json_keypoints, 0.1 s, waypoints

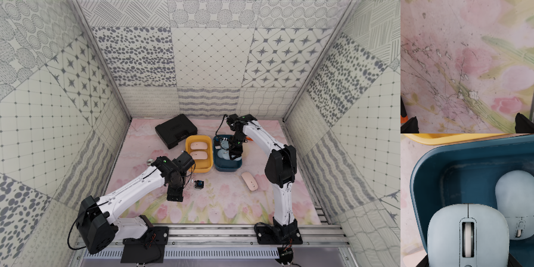R 371 -119 112, -10 13 -99, 99 -11 -12, 59. L 170 151 137, 10 -9 -99, -99 9 -11, 92. Camera -109 63 883, 63 -1 -78, 0 -100 1
{"right": {"points": [383.2, -134.6, 230.0, 332.0, -114.8, 116.3, 409.7, -123.1, 107.0]}, "left": {"points": [158.3, 161.6, 255.7, 114.8, 156.2, 130.9, 225.3, 146.0, 142.6]}}

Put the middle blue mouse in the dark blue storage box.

{"right": {"points": [380.1, -126.7, 224.0, 328.1, -105.7, 111.7, 401.0, -110.4, 101.3]}, "left": {"points": [157.1, 162.1, 254.9, 114.3, 155.7, 129.6, 225.7, 145.3, 142.7]}}
